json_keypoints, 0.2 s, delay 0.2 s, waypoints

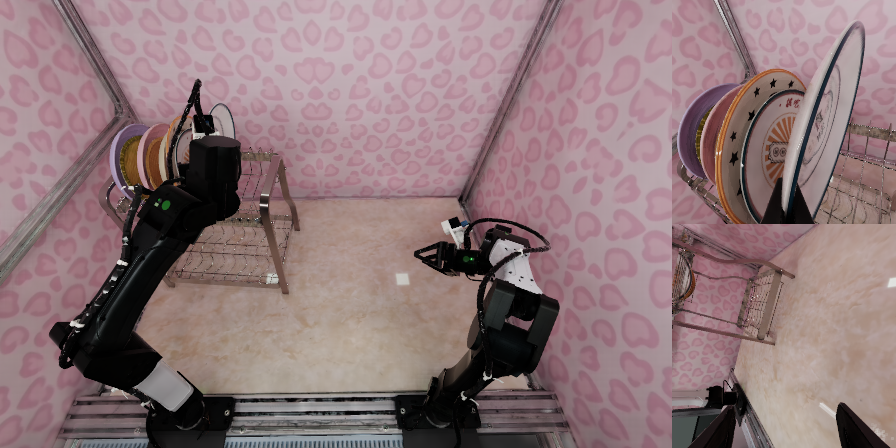R 332 -294 203, 38 84 -39, 25 -51 -82, 69. L 389 224 488, 85 49 -21, 43 -86 -26, 5. Camera -122 -60 890, 64 0 -77, -1 -100 -1
{"right": {"points": [285.8, -394.2, 250.4, 320.5, -271.5, 239.7, 343.0, -316.5, 166.4]}, "left": {"points": [287.7, 164.9, 513.8, 394.7, 212.8, 485.3, 383.8, 234.3, 491.7]}}

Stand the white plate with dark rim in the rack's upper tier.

{"right": {"points": [286.2, -394.4, 250.0, 320.4, -271.4, 239.6, 343.3, -316.6, 165.9]}, "left": {"points": [289.1, 167.0, 500.3, 392.9, 219.6, 469.3, 383.8, 236.7, 474.5]}}
